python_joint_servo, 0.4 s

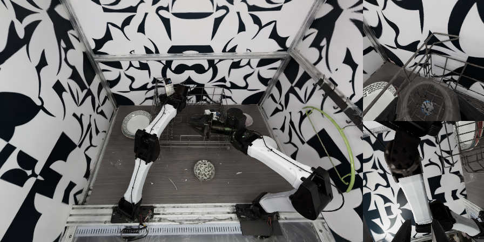R joints 33 80 64 8 -40 98, 303 14 344, 30 95 -11, -24 -3 -97, 22. L joints -25 138 137 -34 -54 -26, 601 156 247, 78 50 -37, 51 -86 -8, 68. Camera -120 67 885, 63 -1 -78, -2 -100 0
right.servo_j([0.571, 1.389, 1.110, 0.145, -0.703, 1.702])
right.gripper.move(0.022)
left.servo_j([-0.430, 2.409, 2.391, -0.594, -0.935, -0.447])
left.gripper.move(0.068)

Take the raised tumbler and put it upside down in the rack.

left.servo_j([-0.405, 2.377, 2.234, -0.535, -0.865, -0.487])
left.gripper.move(0.028)
